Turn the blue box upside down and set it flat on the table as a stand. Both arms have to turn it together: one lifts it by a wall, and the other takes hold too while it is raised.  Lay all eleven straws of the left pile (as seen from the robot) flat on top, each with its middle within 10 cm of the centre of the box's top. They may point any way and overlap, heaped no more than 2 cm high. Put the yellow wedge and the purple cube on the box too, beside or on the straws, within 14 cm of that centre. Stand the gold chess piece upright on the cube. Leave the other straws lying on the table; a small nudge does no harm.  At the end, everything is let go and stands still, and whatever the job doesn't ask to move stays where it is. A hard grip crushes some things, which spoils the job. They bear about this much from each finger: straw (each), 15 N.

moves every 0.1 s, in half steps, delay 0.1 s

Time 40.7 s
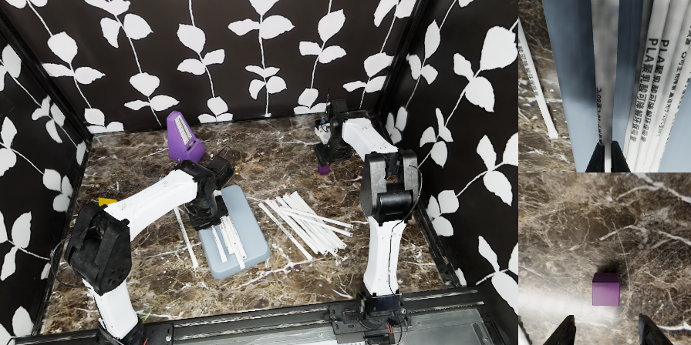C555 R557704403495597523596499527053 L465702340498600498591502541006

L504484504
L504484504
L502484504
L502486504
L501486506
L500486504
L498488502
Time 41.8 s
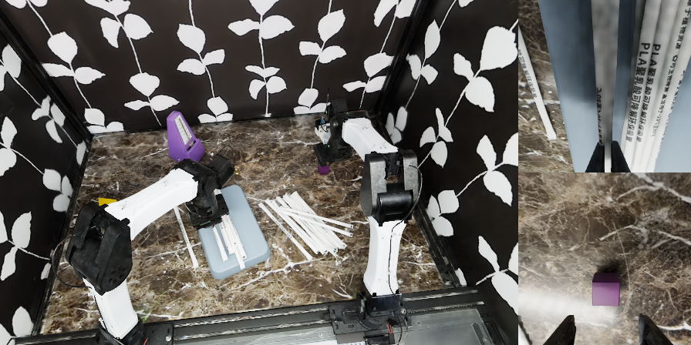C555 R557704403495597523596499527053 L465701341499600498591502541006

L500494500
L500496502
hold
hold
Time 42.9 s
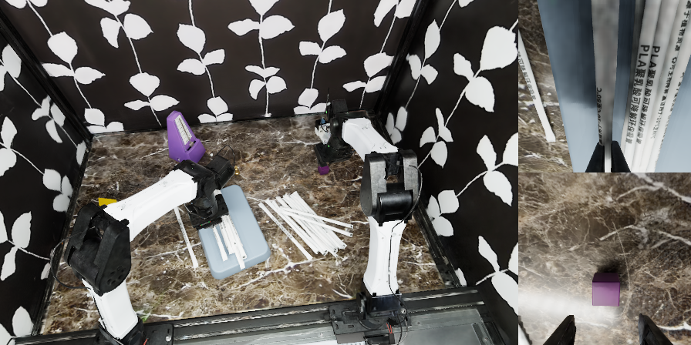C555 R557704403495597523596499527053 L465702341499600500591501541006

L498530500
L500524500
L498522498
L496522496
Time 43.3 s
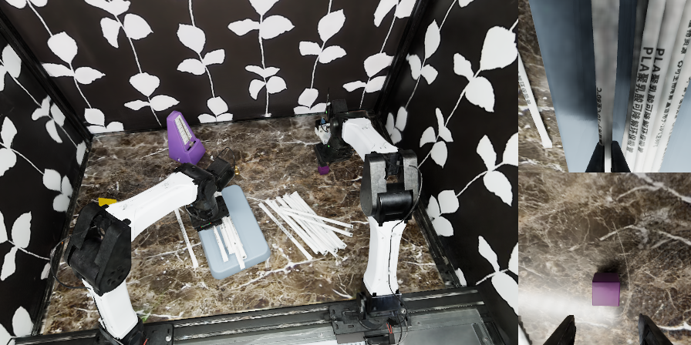C555 R557704403495597523596499527053 L465704342500600501591500541006

L496520496
L498516498498502502510
L498512500498502502510
L498510500498500502507
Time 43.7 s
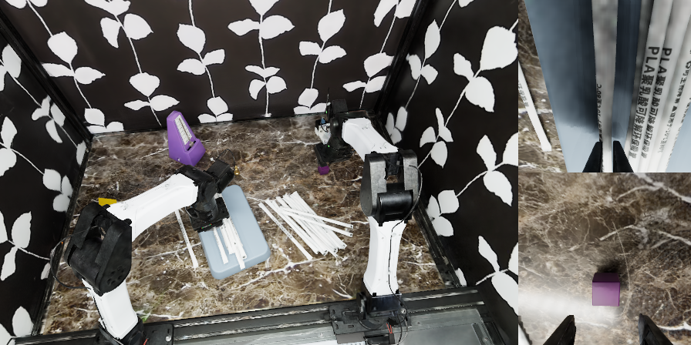C555 R557704403495597523596499527053 L465706341500600501591500540012

L498508498
L498504498
hold
L498468500
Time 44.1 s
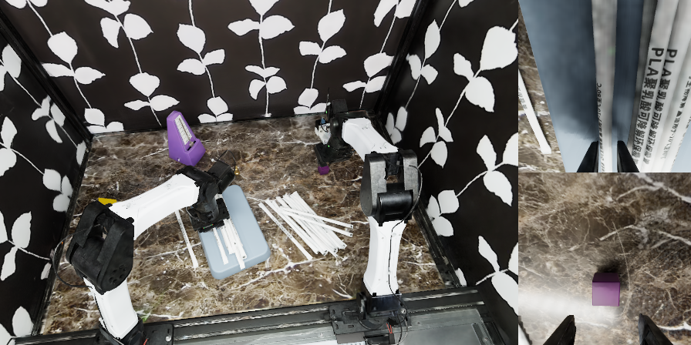C555 R557704403495597523596499527053 L465707341499600500592501540016

L498436500
L458412501500498500508
L419400505502496498508
L373430500500494500512
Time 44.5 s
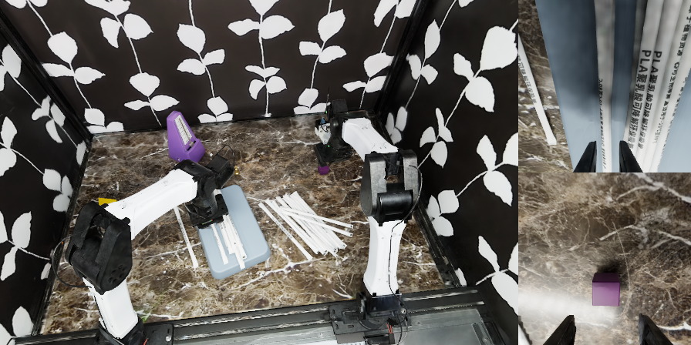C555 R557704403495597523596499527053 L463701342499600499591502541021

L355454498500496498509
L394506493500502500508
L439548487498506500500
L485538494502510498500
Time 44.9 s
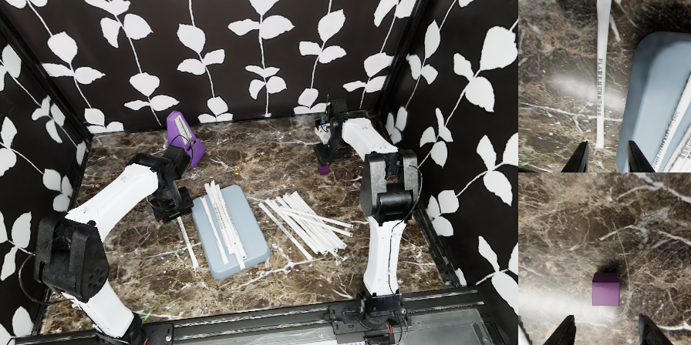C555 R557704403495597523596499527053 L441698343498600497588503548034

L505514507509508495500
L510492517511506495500
L511490513509504495500
L507488507504502496500
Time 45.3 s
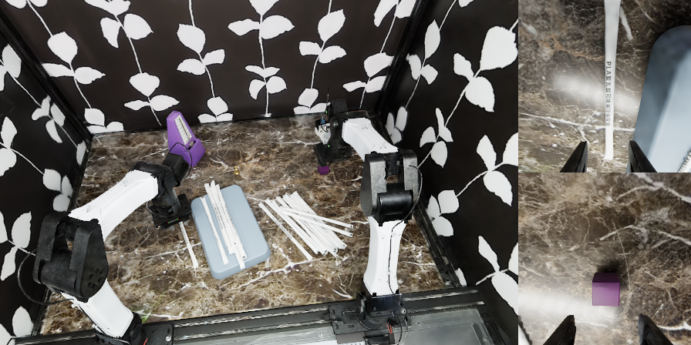C555 R557704403495597523596499527053 L440703342498600497589503545034

L508488505504502496500
L508490503
L506490503
L506490505
L504490502
L504490502
L502492502
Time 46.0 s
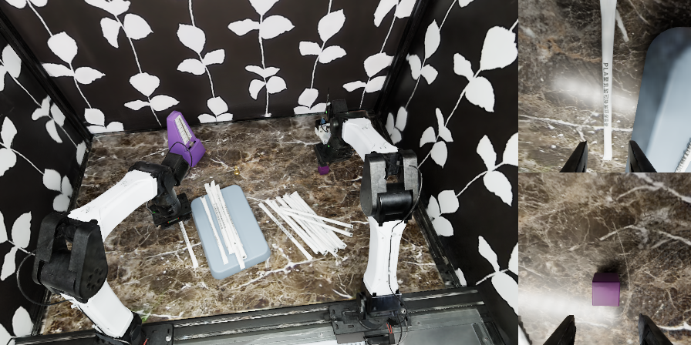C555 R557704403495597523596499527053 L440702342498600499590502545034

L502496502
hold
hold
L498528502
L498558502
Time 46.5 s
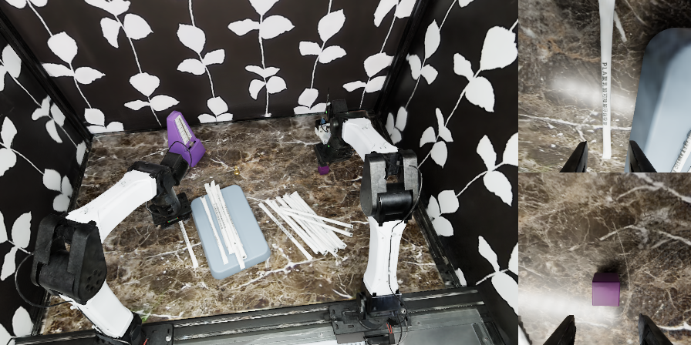C555 R557704403495597523596499527053 L440702343499600500590501545034

L498588498
L497608494
L498596498
L500578502
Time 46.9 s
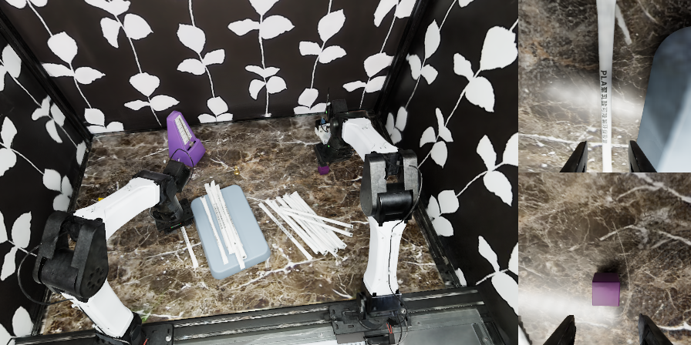C555 R557704403495597523596499527053 L440711342499600500590501544034

L500550504
L498534500
L495528491
L494528485492500503500
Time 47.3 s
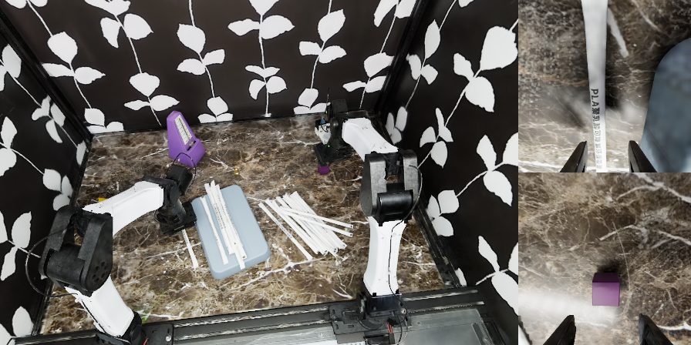C555 R557704403495597523596499527053 L441715344500600503590498544034

L494528483492500503500
L494528483492500503500
L494524483492500503500
L495516489
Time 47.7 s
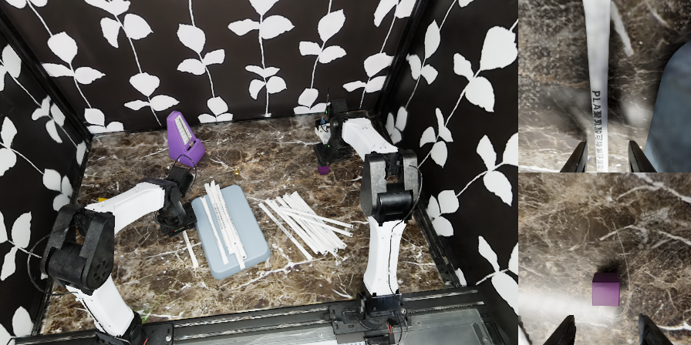C555 R557704403495597523596499527053 L441718343500600501590500544034

L496506498498500500472
L498502500500500500472
L498500500500500500486
hold
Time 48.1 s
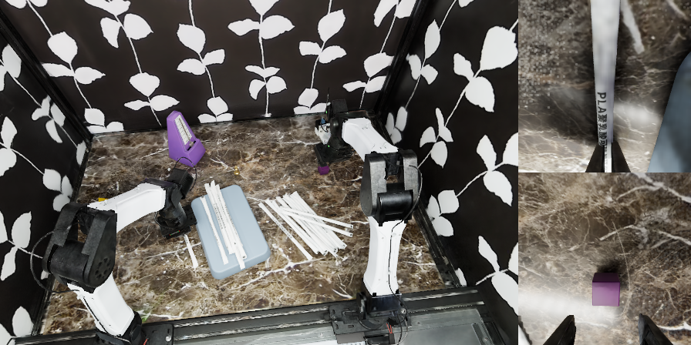C555 R557704403495597523596499527053 L440719342499600500590500544006

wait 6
L498474498
L500448498
L500404498
L500364502
L532352501
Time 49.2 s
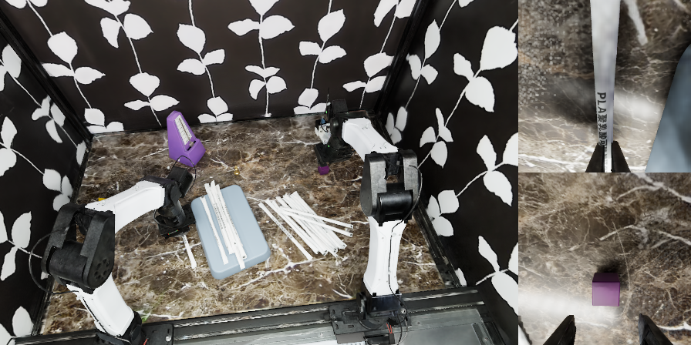C555 R557704403495597523596499527053 L440714342499600498590502544006

L560366488502502500500
L594418468496504502500
L615460458494504503500
L588506465494500503500
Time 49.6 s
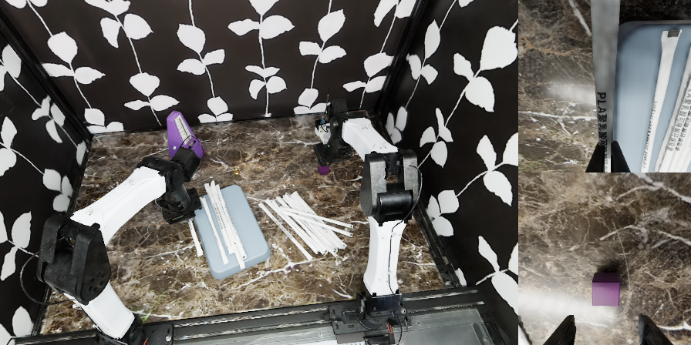C555 R557704403495597523596499527053 L451697343500600503592498539006

L558536480494494503500
L525530495498490502500
L510516501500490500500
L508500503502494498500
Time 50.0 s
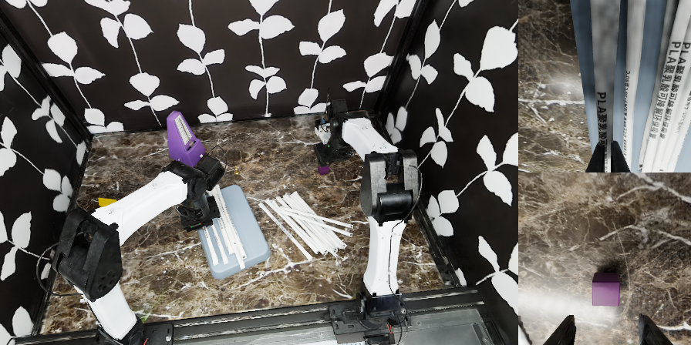C555 R557704403495597523596499527053 L460701339498600498592502538006

L508494505
L508494503
L508494501
L506494503
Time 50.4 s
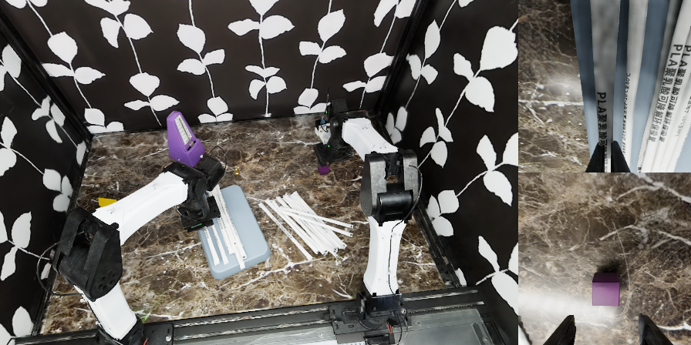C555 R557704403495597523596499527053 L460701339499600499592502540006

L506494503
L506494503
L506494503
L506494503
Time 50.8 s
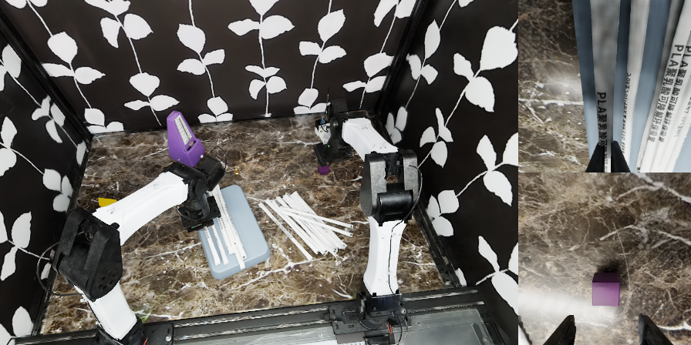C555 R557704403495597523596499527053 L460701339499600499591502541006

L504496502
hold
hold
hold
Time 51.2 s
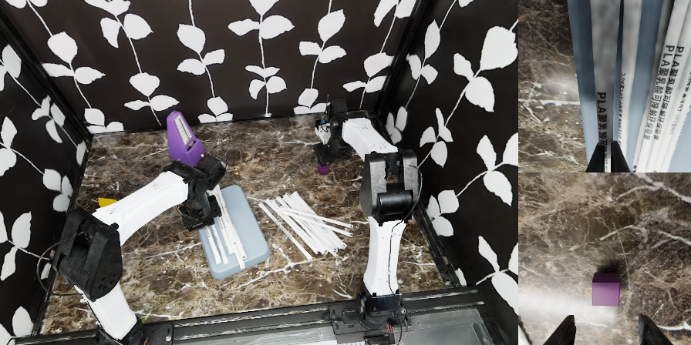C555 R557704403495597523596499527053 L461700340499600500591501540006

L498514500
L498526502
L498538502
L494550501
L492542499
L494528499
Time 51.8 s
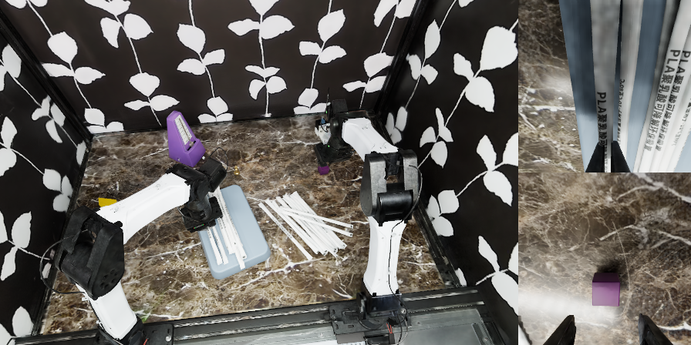C555 R557704403495597523596499527053 L461704340499600500591501541006

L496516500
L496512498
L494512495
L493512493
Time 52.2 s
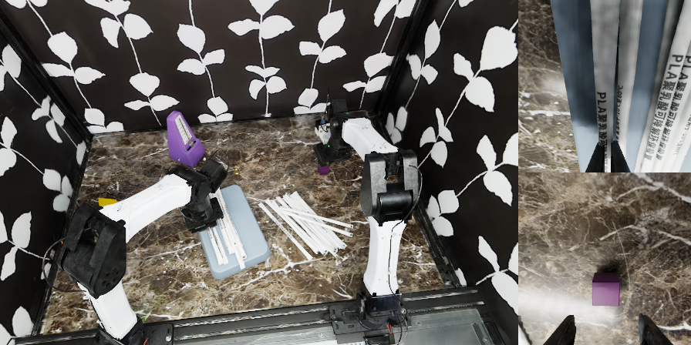C555 R557704403495597523596499527053 L461705341500600500591500541006

L492512495498500502510
L494508497500500502510
L498502500500500500507
hold
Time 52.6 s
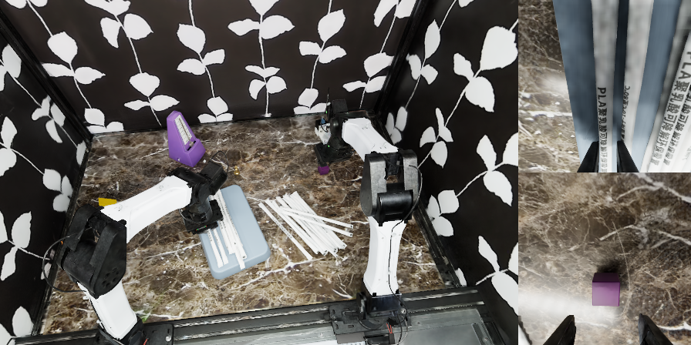C555 R557704403495597523596499527053 L461707340499600500591501540015

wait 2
L496468502
L496434502500502502500
L456414513500524500505
L415406527502544500505
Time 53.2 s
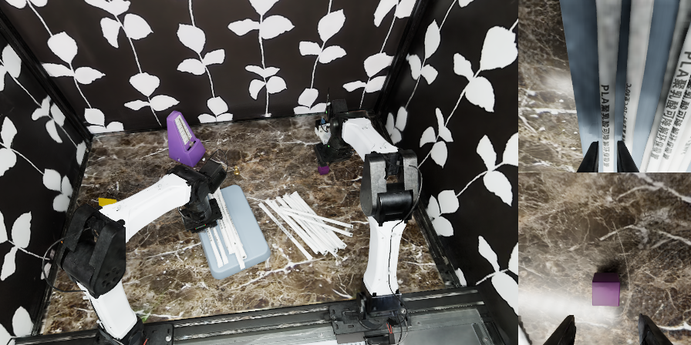C555 R557704403495597523596499527053 L460704341499600499592501539017

L368432532500566500508
L349452534500582500506
L349466536502598500509
L355472541504606498506
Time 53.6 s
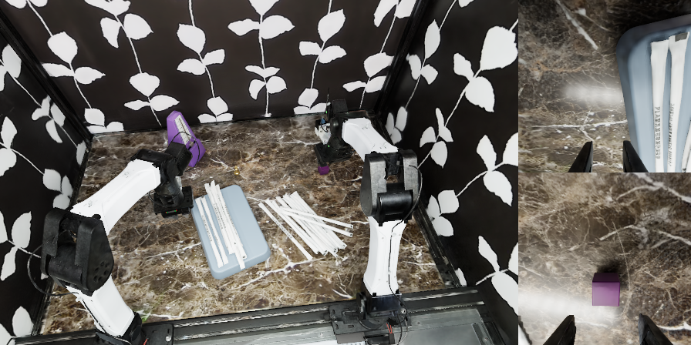C555 R557704403495597523596499527053 L439697348499600498599501517027

L358472547504610498509
L358478551504610498506
L358488551502612500509
L356494547500612500506
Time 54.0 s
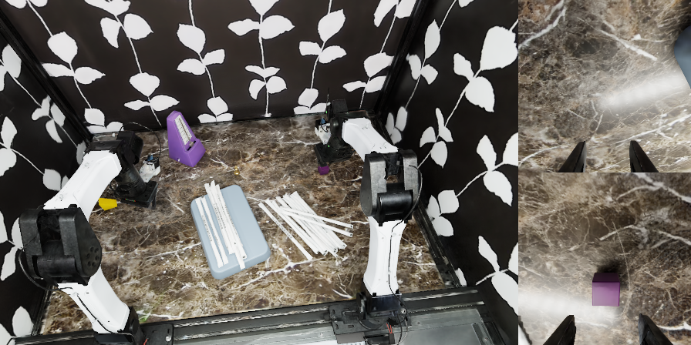C555 R557704403495597523596499527053 L412694356500600501596500473038

L356492547500612500509
L356490549500612500506
L362498545498608500508
L369508540498604500505
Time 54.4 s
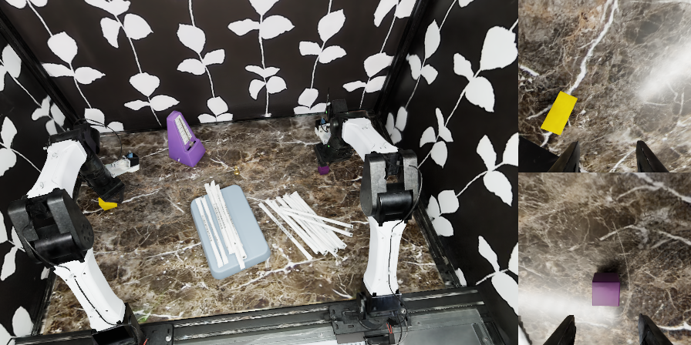C555 R557704403495597523596499527053 L386695367500600502574501432048

L415540521496580500500
L457564505494558497500
L494550497494536497500
L507528507500522498500
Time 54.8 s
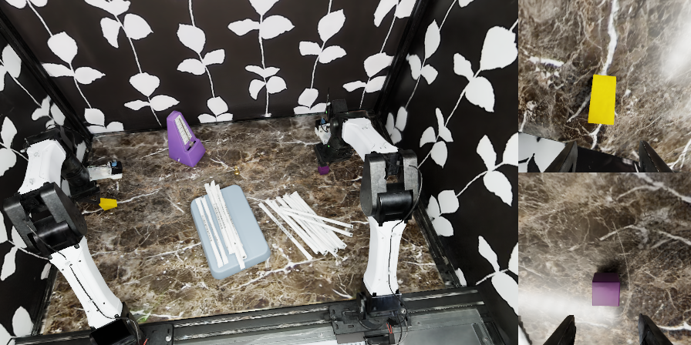C555 R557704403495597523596499527053 L370702370501600499547499412052

L507508511502512500500
L507500509502508500500
L507498507
L507498507
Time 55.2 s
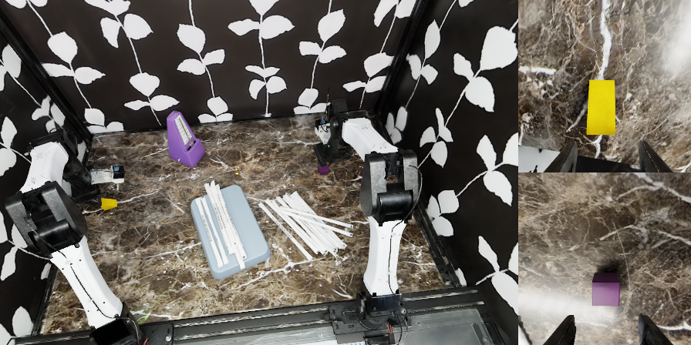C555 R557704403495597523596499527053 L370704371501600499541499409052

L507498507
L506498505
L502498504
hold
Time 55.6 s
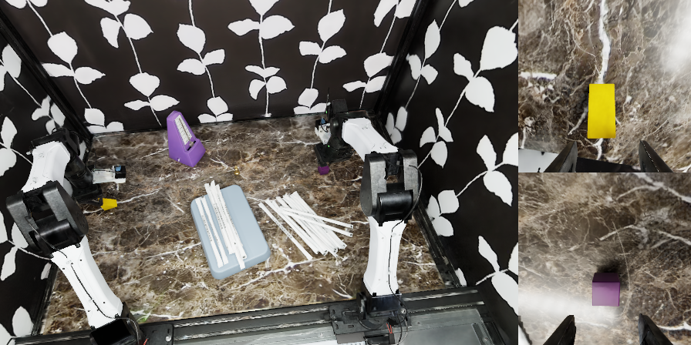C555 R557704403495597523596499527053 L371704371501600499539499408052

hold
hold
hold
hold
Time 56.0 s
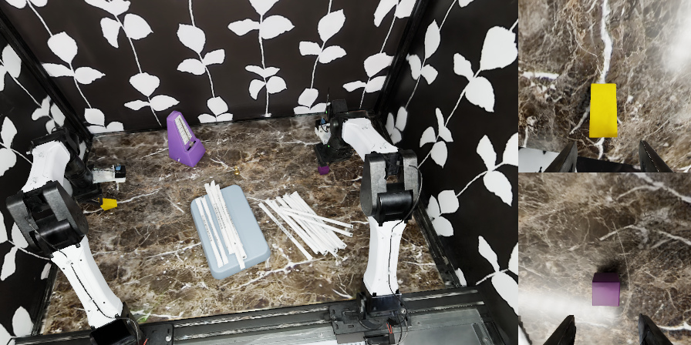C555 R557704403495597523596499527053 L371704372501600500539499408052

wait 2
L502518500
L502534502
L502552502
L504568502
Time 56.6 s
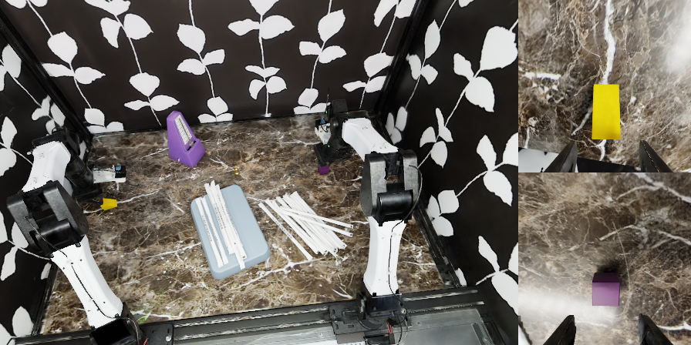C555 R557704403495597523596499527053 L371705372500600500539500408052

L504570504
L501566508502502500500
L501544508
L501526506
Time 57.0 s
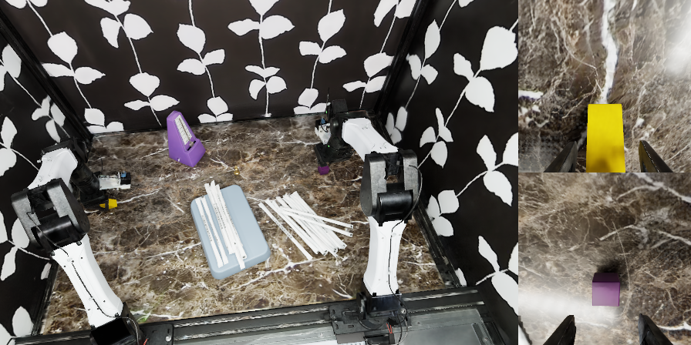C555 R557704403495597523596499527053 L371715372501600498539498408052

L502512504
L504508500
L506508497
L506508497
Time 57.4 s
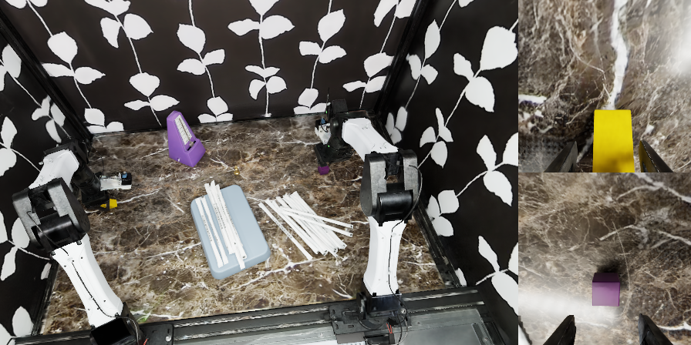C555 R557704403495597523596499527053 L371716373501600500539500408052

L506506497498500500466
L504502498500500500466
L502502498500500500481
L500500498500500500490
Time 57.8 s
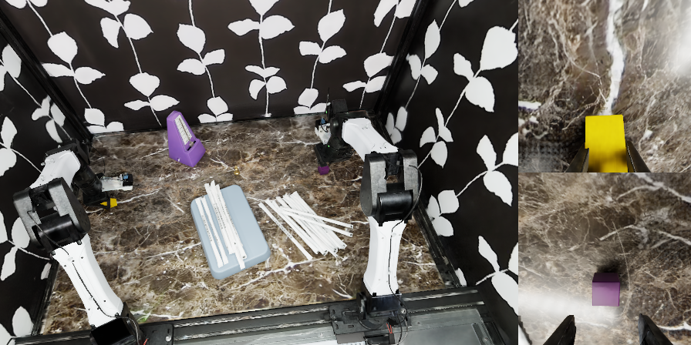C555 R557704403495597523596499527053 L371717373501600500539499408028

L500500498500500500490
L500500498500500500490
L505468487
L511436475
L535394457
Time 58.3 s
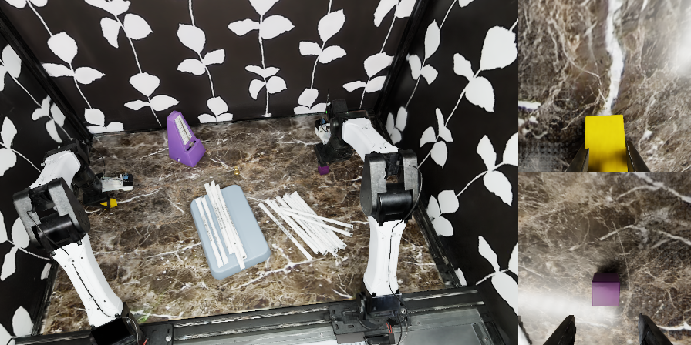C555 R557704403495597523596499527053 L372717372501600499539499408028

L552352447
L599366444
L635402444
L661450441
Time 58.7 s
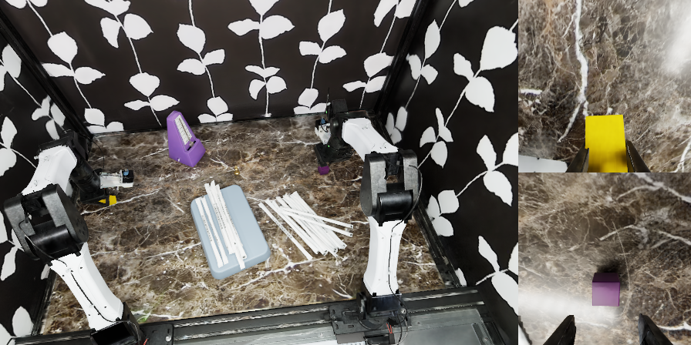C555 R557704403495597523596499527053 L382701366500600501536501407028

L662474449496492498490
L654478456500488500490
L647472464506484501490
L648468470510484501490
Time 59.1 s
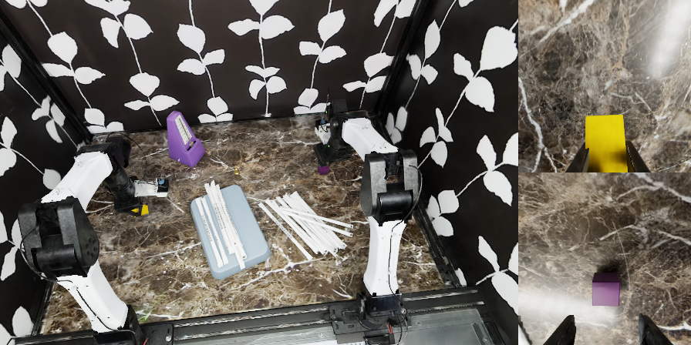C555 R557704403495597523596499527053 L410700356501600495532495405028

L650466472512482501490
L650470472510482501490
L650472470510480499490
L650474468508480499490
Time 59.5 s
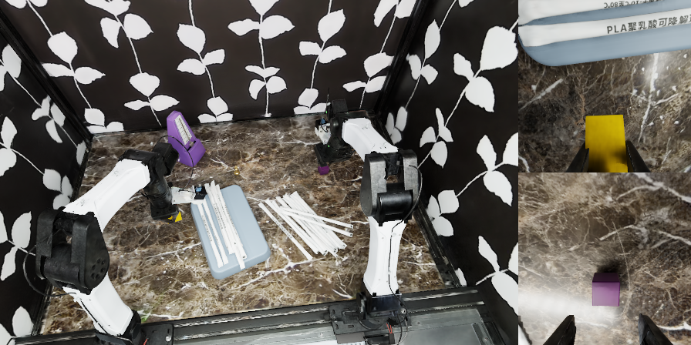C555 R557704403495597523596499527053 L437698350500600496530497405028

L650472468508480499490
L652470470508480499490
L655472477506480499490
L654480474504480500490
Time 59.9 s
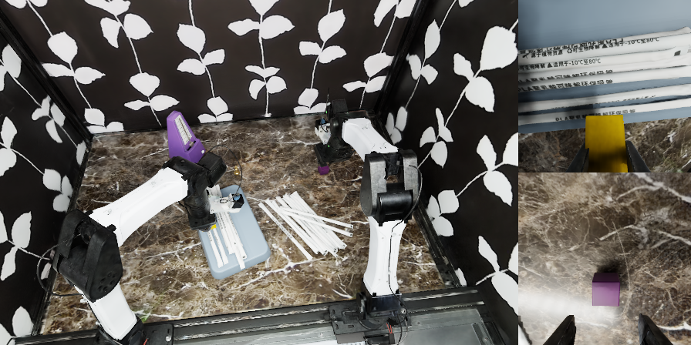C555 R557704403495597523596499527053 L464696342500600499530499405028

L652484470502480502490
L617506476500480502490
L582526485502482500490
L535524496500484502490
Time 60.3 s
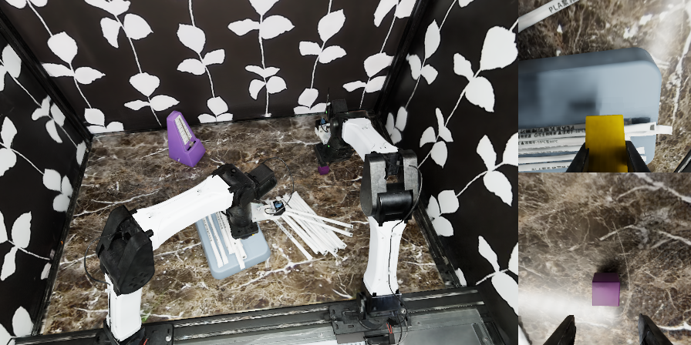C555 R557704403495597523596499527053 L489697336500600500532499405028

L515508512502484500490
L506496515504488498490
L506492515504492496490
L506490515504494496490
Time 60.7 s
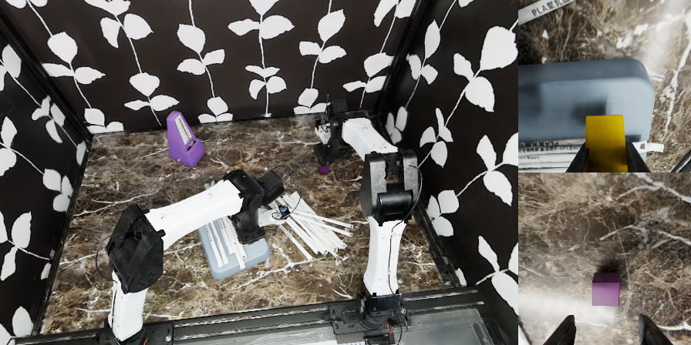C555 R557704403495597523596499527053 L491700335499600498536499407028

L505490513504494498490
L505490513504496498490
L503492510
L501496508
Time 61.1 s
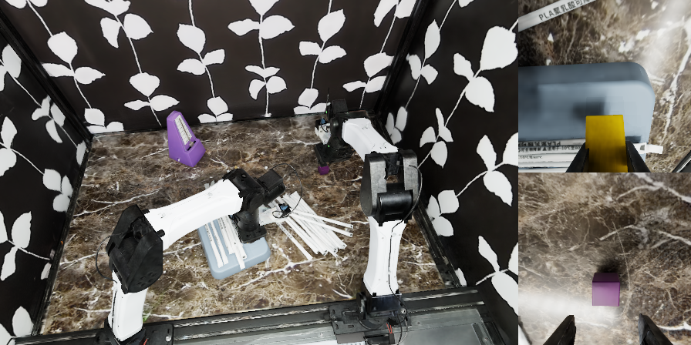C555 R557704403495597523596499527053 L492699335500600499538499407028

L497498506
L498500504
hold
hold
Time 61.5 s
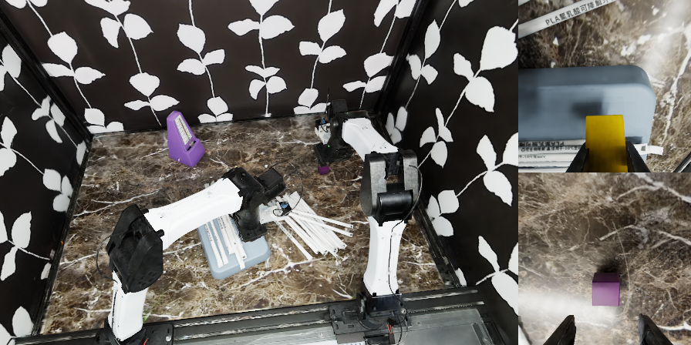C555 R557704403495597523596499527053 L492699336501600500538500408028

hold
R500518502
R498536504
R497554506500502500500 L498514498
R497566508 L498526498
R495570511 L498540498
